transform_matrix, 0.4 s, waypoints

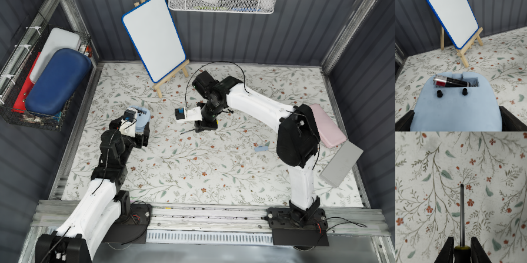R 298 49 119, -3 38 -92, 99 14 3, 17. L 291 277 156, 96 -9 -27, -15 -97 -20, 88. Camera -169 45 885, 51 0 -86, 3 -100 1
right matrix: -0.145 0.989 -0.027 0.298 0.914 0.144 0.380 0.049 0.380 0.030 -0.925 0.119; gripper: 0.017
left matrix: 0.240 -0.146 0.960 0.291 -0.228 -0.970 -0.091 0.277 0.944 -0.197 -0.266 0.156; gripper: 0.088

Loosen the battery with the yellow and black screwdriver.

right matrix: -0.250 0.955 -0.159 0.303 0.792 0.296 0.535 0.102 0.558 0.008 -0.830 0.097; gripper: 0.000
left matrix: 0.305 -0.115 0.945 0.308 -0.052 -0.993 -0.105 0.318 0.951 -0.017 -0.309 0.175; gripper: 0.047
